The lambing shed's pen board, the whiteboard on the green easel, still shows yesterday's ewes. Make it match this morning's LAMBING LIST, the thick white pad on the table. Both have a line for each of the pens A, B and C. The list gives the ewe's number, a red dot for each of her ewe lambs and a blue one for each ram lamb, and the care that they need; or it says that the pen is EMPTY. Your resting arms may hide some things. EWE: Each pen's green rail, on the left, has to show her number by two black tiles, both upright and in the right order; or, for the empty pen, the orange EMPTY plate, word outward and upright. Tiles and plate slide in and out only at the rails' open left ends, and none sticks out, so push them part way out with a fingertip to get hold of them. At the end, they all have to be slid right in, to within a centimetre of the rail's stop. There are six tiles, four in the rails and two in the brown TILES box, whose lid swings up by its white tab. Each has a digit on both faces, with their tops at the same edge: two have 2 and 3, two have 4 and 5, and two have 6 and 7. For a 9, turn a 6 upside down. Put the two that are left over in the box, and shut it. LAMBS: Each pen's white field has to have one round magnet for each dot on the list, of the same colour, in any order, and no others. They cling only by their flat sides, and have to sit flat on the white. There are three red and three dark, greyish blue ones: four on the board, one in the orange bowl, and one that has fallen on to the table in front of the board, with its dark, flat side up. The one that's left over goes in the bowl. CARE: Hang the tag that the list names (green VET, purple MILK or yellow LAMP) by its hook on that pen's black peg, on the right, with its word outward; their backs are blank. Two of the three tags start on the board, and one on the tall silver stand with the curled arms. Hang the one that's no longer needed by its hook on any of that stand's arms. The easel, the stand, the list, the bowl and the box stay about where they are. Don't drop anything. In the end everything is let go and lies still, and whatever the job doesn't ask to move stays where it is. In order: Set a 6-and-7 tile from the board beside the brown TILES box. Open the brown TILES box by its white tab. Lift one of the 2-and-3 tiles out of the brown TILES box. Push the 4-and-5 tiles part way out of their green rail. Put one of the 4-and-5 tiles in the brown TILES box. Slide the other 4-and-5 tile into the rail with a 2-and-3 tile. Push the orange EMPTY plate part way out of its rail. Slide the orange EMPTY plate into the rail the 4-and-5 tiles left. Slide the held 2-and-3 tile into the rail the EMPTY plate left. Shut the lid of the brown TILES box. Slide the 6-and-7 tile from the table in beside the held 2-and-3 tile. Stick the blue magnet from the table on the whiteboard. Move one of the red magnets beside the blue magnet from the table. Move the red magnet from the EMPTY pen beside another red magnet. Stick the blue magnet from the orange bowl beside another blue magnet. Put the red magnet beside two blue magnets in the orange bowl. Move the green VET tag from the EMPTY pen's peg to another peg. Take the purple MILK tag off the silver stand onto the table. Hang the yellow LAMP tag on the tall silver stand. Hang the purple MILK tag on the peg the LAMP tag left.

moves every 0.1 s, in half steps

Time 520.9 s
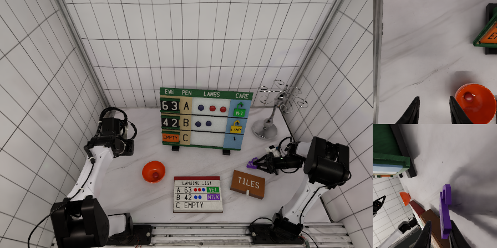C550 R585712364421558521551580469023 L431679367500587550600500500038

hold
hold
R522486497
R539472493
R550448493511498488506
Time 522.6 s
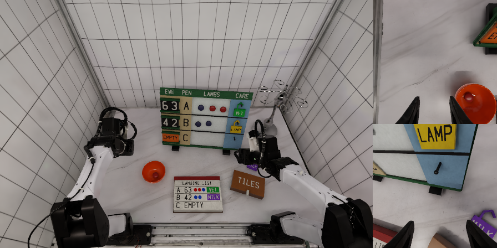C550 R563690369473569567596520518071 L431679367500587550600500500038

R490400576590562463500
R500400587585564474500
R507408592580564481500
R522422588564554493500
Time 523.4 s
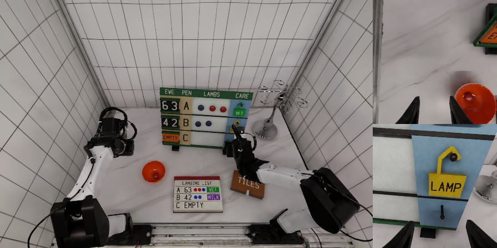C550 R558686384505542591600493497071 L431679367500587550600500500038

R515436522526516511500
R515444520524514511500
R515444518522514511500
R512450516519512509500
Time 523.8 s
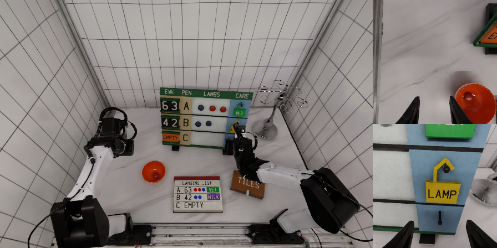C550 R559682386508537592600495494071 L431679367500587550600500500038

R508460513515510508500
R505472505511506507500
R502484502507502505500
R502494500
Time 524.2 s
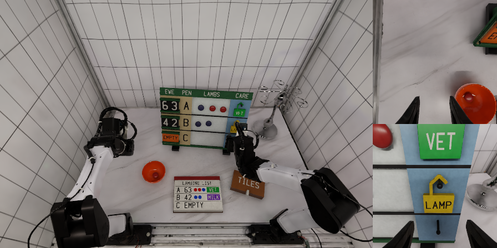C550 R560678387510532594599497490071 L431679367500587550600500500038

R500498498
hold
R497504496
R497506496
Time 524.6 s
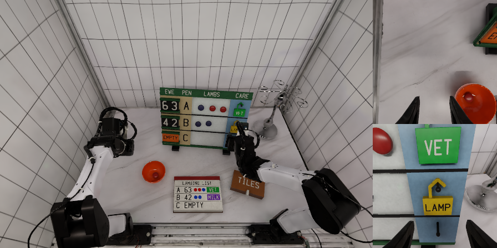C550 R560677388510531595599499490071 L431679367500587550600500500038

R497508496
R497508496
R497510496
R497510496
R499508496
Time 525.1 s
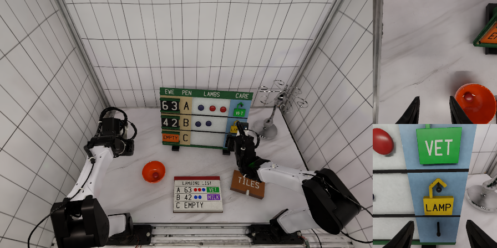C550 R560677388510531595599499490071 L431679367500587550600500500038

R499508496
R500506498
R500506498
R500504498
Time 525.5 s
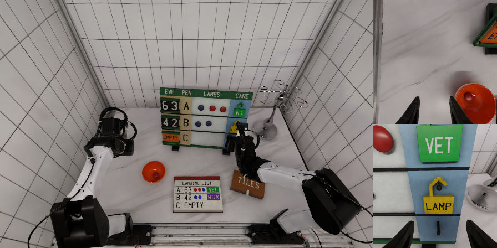C550 R560678387509531595600499490071 L431679367500587550600500500038

R500504498
hold
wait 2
R502506516
R502512532
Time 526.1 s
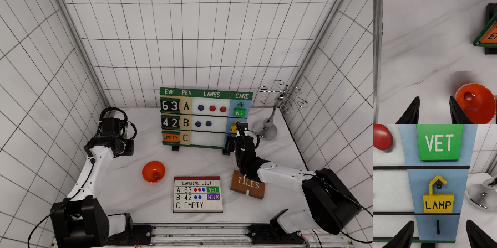C550 R560679387510532594600498491071 L431679367500587550600500500038

R500516544
R499514553
R495496553506498501500
R493484551508498503500
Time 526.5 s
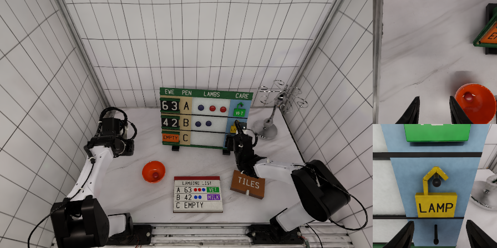C550 R561684392511536593599497490071 L431679367500587550600500500038

R493480539508498503500
R492482527508498501500
R495484519508498501500
R495486519506498499500
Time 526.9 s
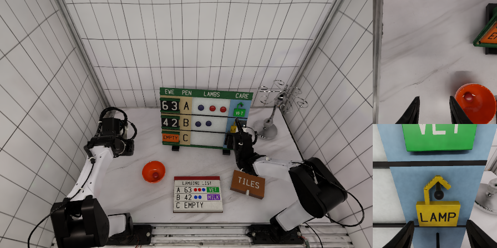C550 R561683394510534593600499490071 L431679367500587550600500500038

R494488517
R496490517
R498490514
R499490510
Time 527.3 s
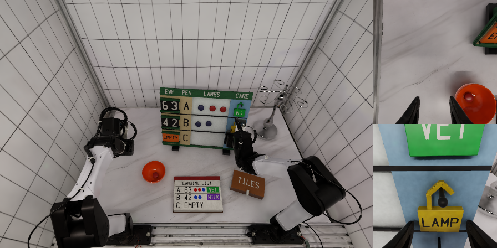C550 R560682396509533594600498491071 L431679367500587550600500500038

R499494504
hold
hold
hold
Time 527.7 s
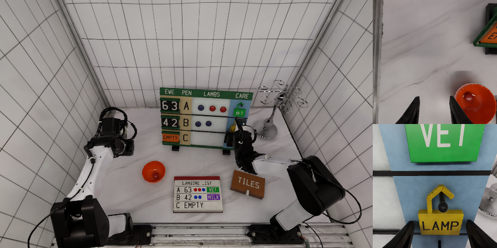C550 R560682397509532594600498491071 L431679367500587550600500500038

hold
R500500500500500500472
R500500500500500500472
R500500500500500500484
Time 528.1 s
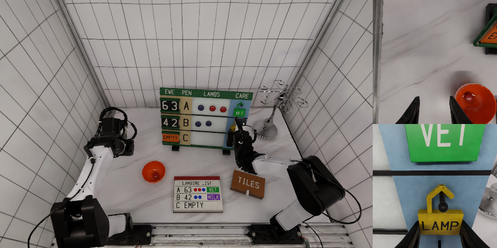C550 R560682397509532594600498491051 L431679367500587550600500500038

R500500500500500500492
R500500500500500500492
R500500500500500500492
R498488502
R499476504
R496466486
R494458471
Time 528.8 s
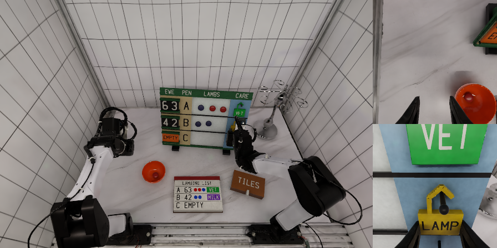C550 R560681397510533594600497491051 L431679367500587550600500500038

R496452444
R501456421502498502490
R539464416510492503490
R576464423519486505490
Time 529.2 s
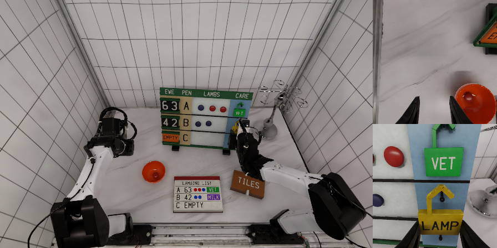C550 R559672388505529595600499495051 L431679367500587550600500500038

R601464470523484505490
R601452514529482502490
R588442550530476500490
R577444560532468498490
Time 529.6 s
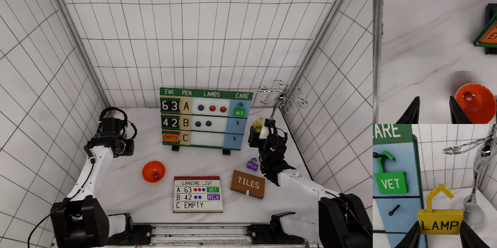C550 R581666388506518598600503494051 L431679367500587550600500500038

R547444574530466496490
R518432586533464493490
R507432566529474494490
R515446536524486495490
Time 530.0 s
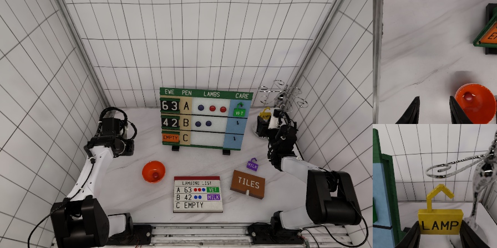C550 R592661402495508600600502505051 L431679367500587550600500500038

R529462506516498496490
R536474499510504497490
R522484499506502497490
R510488499
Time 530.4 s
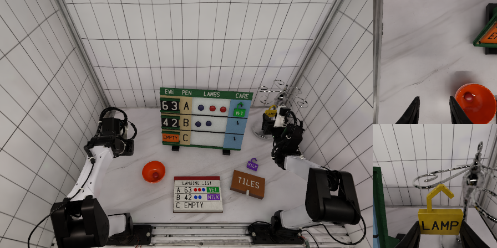C550 R597658402497504600600501503051 L431679367500587550600500500038

R500490500
R498490500
R500492500
R500492500
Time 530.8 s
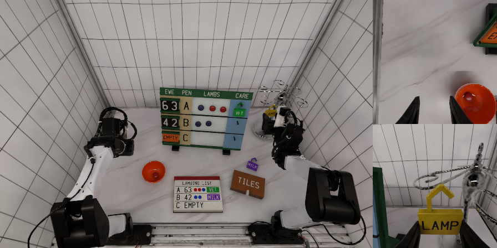C550 R597658402497503600600500503051 L431679367500587550600500500038

R500492500
R500494500
hold
hold
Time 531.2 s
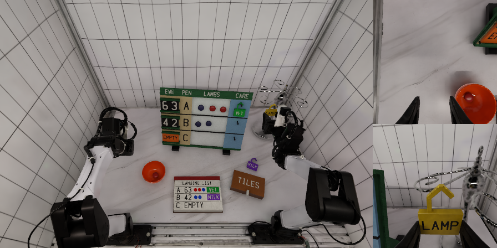C550 R597657403496502600600500504051 L431679367500587550600500500038

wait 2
R512500498500502500490
R522500497500506500490
R530500496500508500490
R528500496500508500490
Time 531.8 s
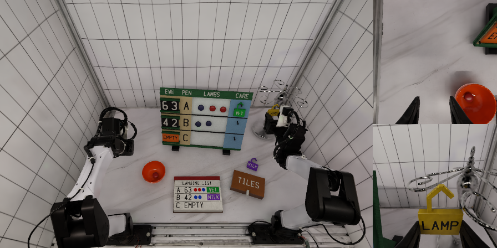C550 R600657402499502600600500501051 L431679367500587550600500500038

R528500496500508500490
R526500496500508500490
R526500496500508500490
R526500496500508500490
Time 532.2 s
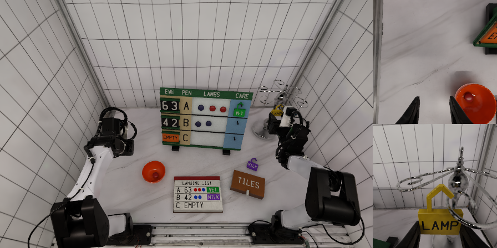C550 R604657402502502600600500498051 L431679367500587550600500500038

R518500496
R510500497
hold
hold
R502512498
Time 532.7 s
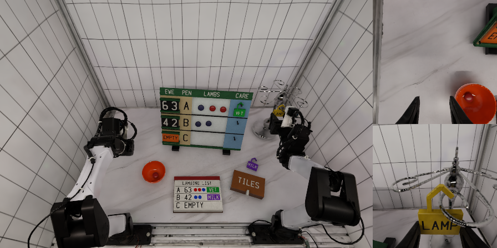C550 R606657402504502600600500496051 L431679367500587550600500500038

R502522500
R502522500
R502528498
R499526494
